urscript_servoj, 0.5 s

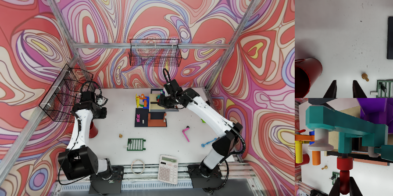R joints 37 99 102 -57 -6 44, 343 -31 267, 41 43 -81, -1 -88 -47, 12. L joints 12 79 74 -62 7 11, 309 347 201, 41 -5 -91, 0 -100 5, 22. Camera -123 65 890, 64 -2 -77, -2 -100 1
servoj([0.6452, 1.7218, 1.7870, -1.0023, -0.0974, 0.7716]) # right
rq_move(221) # right
servoj([0.2177, 1.3726, 1.2880, -1.0740, 0.1216, 0.1889]) # left
rq_move(192) # left

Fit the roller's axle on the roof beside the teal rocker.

servoj([0.6356, 1.7256, 1.7913, -1.0034, -0.1030, 0.7631]) # right
rq_move(190) # right
rq_move(191) # left
